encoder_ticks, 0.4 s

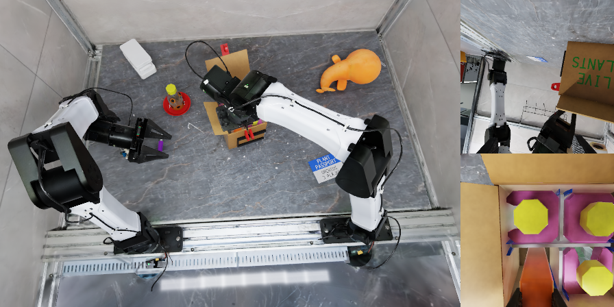R joints 51 119 108 -64 11 33, 320 33 143, 30 7 -95, 27 -96 2, 24. L joints 16 106 67 -91 55 -56, 247 233 147, -12 -89 -43, 98 -4 -19, 57. Camera -21 53 804, 34 0 -94, -5 -100 -2
2624,3406,3280,1317,2174,2420,24,2233,3259,2811,1010,2677,1410,57

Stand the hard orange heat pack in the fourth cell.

2623,3400,3178,1429,2172,2420,0,2234,3261,2810,985,2679,1415,58
